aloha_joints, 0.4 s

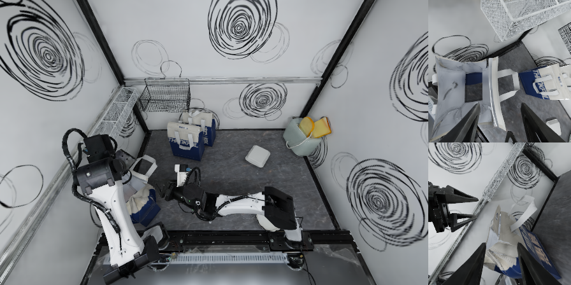R joints 77 117 84 35 17 56, 178 287 285, 47 88 1, 50 -26 -83, 50. L joints 26 65 99 -84 -3 -34, 206 417 370, 54 33 -78, 78 -55 31, 63. Camera -121 60 900, 64 0 -77, -1 -100 0
[0.456, 1.134, 1.720, -1.473, -0.052, -0.589, 0.68, 1.341, 2.037, 1.460, 0.605, 0.289, 0.979, 0.54]

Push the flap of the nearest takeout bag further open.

[0.453, 1.139, 1.721, -1.471, -0.054, -0.594, 0.68, 1.343, 2.063, 1.486, 0.597, 0.289, 0.982, 0.55]
